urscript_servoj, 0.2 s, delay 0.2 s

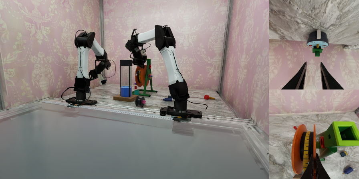R joints 54 113 109 -60 40 51, 359 7 218, 71 -12 -69, -12 -99 5, 5. L joints 5 98 67 -57 -44 89, 294 443 108, -3 70 -71, -99 -9 -5, 34. Camera -796 -343 273, 92 33 -19, 34 -94 0
servoj([0.9444, 1.9753, 1.8974, -1.0422, 0.7025, 0.8826]) # right
rq_move(242) # right
servoj([0.0796, 1.7168, 1.1730, -0.9899, -0.7766, 1.5551]) # left
rq_move(162) # left

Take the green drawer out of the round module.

servoj([0.9440, 1.9789, 1.9113, -1.0500, 0.7063, 0.8849]) # right
rq_move(255) # right
servoj([0.0769, 1.7367, 1.1755, -1.0273, -0.8035, 1.5518]) # left
rq_move(163) # left
